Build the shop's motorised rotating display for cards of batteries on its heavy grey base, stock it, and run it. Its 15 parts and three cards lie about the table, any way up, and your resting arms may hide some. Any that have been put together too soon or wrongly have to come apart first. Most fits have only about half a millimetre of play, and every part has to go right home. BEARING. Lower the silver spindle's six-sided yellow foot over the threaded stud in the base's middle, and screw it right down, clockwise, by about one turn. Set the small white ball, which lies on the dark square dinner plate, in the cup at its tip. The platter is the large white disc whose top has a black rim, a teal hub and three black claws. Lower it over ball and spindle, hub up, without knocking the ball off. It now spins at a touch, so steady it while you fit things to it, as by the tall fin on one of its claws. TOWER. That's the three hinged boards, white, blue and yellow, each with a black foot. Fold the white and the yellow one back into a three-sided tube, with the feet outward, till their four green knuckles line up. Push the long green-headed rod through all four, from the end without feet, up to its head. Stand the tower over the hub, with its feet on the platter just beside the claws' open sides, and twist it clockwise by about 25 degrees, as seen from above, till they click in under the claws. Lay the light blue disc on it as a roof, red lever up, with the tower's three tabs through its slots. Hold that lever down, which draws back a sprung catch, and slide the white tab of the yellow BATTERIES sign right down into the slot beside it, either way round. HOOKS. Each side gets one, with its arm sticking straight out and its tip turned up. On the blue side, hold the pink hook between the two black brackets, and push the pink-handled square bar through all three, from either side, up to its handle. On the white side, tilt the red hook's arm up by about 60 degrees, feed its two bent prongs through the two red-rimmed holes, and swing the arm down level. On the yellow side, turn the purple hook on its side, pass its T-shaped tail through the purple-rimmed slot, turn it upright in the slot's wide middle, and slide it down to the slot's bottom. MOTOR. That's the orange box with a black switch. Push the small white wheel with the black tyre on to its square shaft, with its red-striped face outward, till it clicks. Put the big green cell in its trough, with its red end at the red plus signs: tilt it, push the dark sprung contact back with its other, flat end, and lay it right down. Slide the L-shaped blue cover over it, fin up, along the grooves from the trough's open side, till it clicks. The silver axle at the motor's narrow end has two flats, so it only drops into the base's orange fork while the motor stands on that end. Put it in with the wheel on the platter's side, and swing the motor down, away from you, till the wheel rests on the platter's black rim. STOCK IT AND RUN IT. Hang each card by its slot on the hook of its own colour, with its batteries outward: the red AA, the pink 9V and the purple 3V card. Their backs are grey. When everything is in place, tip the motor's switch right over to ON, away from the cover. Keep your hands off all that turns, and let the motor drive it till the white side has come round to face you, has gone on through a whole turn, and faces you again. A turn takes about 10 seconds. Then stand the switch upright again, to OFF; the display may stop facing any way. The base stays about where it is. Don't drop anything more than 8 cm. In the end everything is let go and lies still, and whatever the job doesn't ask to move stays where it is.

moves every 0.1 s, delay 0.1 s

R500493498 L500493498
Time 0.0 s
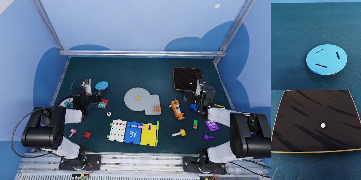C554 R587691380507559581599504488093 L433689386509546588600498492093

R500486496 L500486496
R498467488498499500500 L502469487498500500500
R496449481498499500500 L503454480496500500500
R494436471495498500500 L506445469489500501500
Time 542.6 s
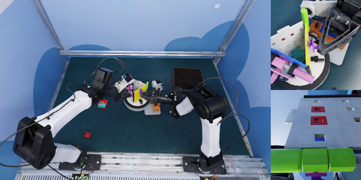C554 R505677369402498519498600498009 L490665364566567535546500411029

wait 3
R499499499
R499499499501500501492
R497499499
R496499499
R496499500
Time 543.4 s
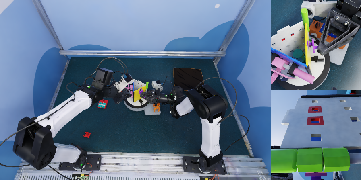C554 R505678369402498519498600497009 L490665364566567535546500411029

R497497501
R497497501
R496498501
R496498501
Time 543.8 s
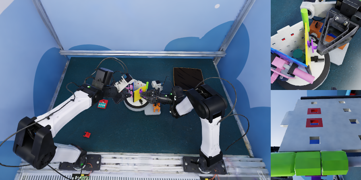C554 R505678369402498519498600498009 L490665364566567535546500411029

R496499501
R496499500
R496499500
R496499500
R496499500
R497500500
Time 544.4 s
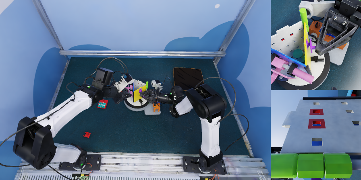C554 R504677370402497518497600498009 L490665364566567535546500411029

hold
hold
hold
hold
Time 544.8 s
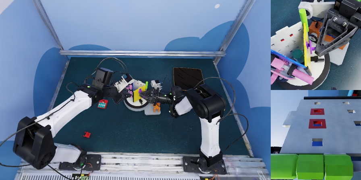C554 R504677369402497518497600499009 L490665364566567535546500411029

hold
hold
hold
hold
hold
R501500500
hold
hold
R502500500
R502499500
R502499500
R502499500
R501499500
hold
hold
hold
R500499500
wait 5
R501499501
R502499502499501500492
R502499502
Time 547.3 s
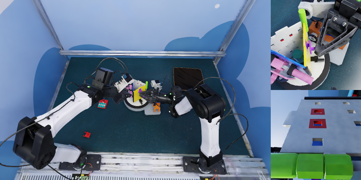C554 R504677370402497519497600499009 L490665364566567535546500411029

R502499501
R502499501
R502499502
R502499502
R502500502
R502500502
R502499502
R502499502
R502499502
R501499502
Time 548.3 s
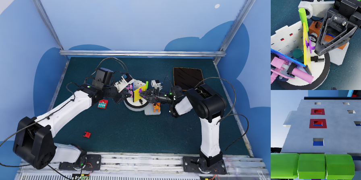C554 R504677370402497519497600498009 L490665364566567535546500411029

R501499502
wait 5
R499500500
R499500500
R498500499
R497500498
R497500498
R496500498
R497500498
R497500498
R497500498
R497500498
R497500498
R496500498
R496500498
R496500498
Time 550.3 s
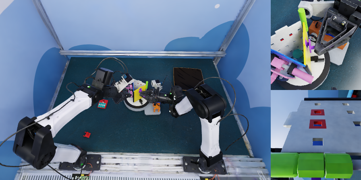C554 R504677370402497519497600498009 L490665364566567535546500411029

R497500497
R497500497
R497500497
R497499495
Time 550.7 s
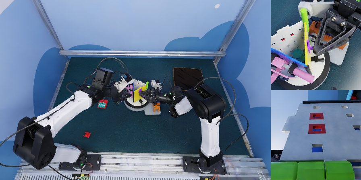C554 R504677370402497521497600497009 L490665364566567535546500411029

R498499495
R499499495
R499499495
R499499495
R499499496
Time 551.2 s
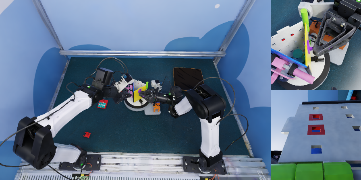C554 R503677370402498521497600497009 L490665364566567535546500411029

R499499497
R499499497
R500499498
R500500498
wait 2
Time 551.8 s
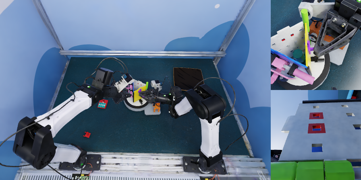C554 R503677370402497521497600498009 L490665364566567535546500411029

R499500499
hold
R499500501501499499492
hold
R499500502501500499492
R499500503
R499500503501500499492
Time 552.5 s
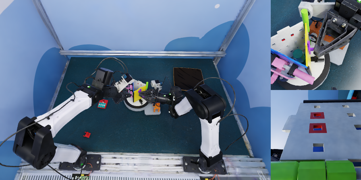C554 R503677370402498521497600499009 L490665364566567535546500411029

R499500503501500498492
R499501503503501495492
R499501503504501491492
R499502503507501487492
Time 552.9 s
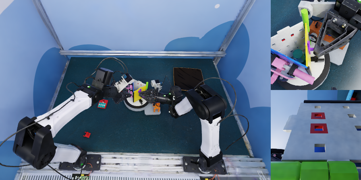C554 R503677370402500521500600502009 L490665364566567535546500411029

R499503503510501483492
R499504504512501481492
R499504504514501480492
R500504504515501479492
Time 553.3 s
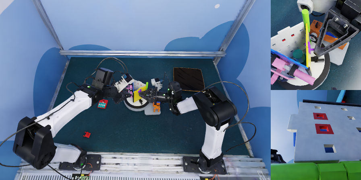C554 R503678370403513522516598509009 L490665364566567535546500411029

R501504505515501479492
R501504505514501479492
R501504505514501479492
R502504505514501478492
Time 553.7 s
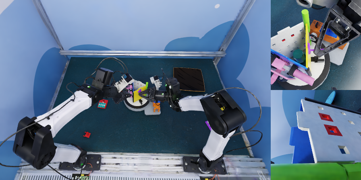C554 R503678370408529525535591521009 L490665364566567535546500411029

R502504505514501478492
R503504505514501478492
R503504505514502478492
R503503505513502477492
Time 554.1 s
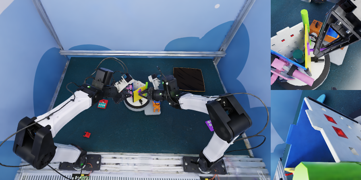C554 R504679370415543530552579533009 L490665364566567535546500411029

R504503505513502477492
R504503505513502477492
R505503505513502478492
R505502505513502478492
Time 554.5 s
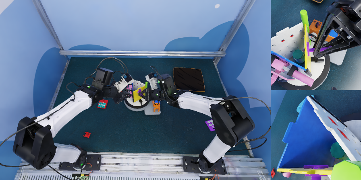C554 R504679371426556537567561541009 L490665364566567535546500411029

R505502505513502478492
R505502505513502477492
R506501505513502477492
R506501505514502477492
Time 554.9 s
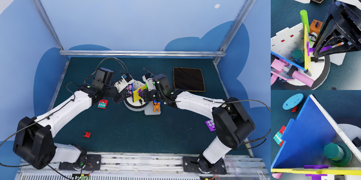C554 R504680371439565545578541547009 L490665364566567535546500411029

R506500505514502478492
R506499505513502479492
R506499505512502480492
R505498505509502484492
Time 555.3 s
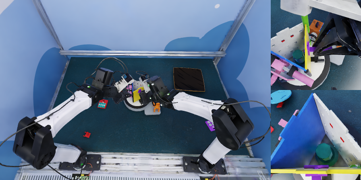C554 R505680372453570554584517551009 L490665364566567535546500411029

R504498505507502487492
R503498504504502492492
R502499504502502495492
R501499504501502496492
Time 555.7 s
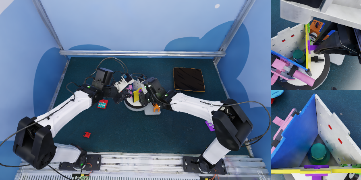C554 R506680372461570559586504551009 L490665364566567535546500411029

R501499504500502497492
R500500503
R500501503
R500502503
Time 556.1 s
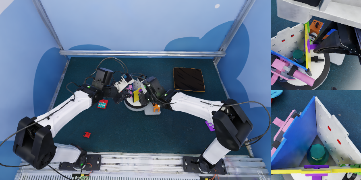C554 R506679372463571560586502551009 L490665364566567535546500411029

R500503502
R501503501
R500503501
R500503501
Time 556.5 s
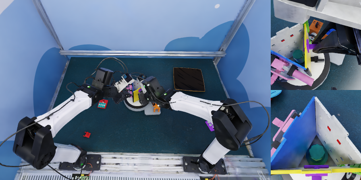C554 R506679372463571560586502551009 L490665364566567535546500411029

hold
hold
R500498501
R500498501
